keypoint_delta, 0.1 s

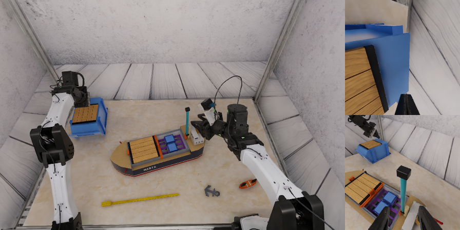R 96 605 506, -68 35 64, 68 -2 73, 43. L -453 712 746, -7 75 66, -8 -66 75, 0. Camera 865, 0 75 66, 100 1 0

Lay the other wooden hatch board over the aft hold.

R500500500497500497503500504 L497503502492497502494503495
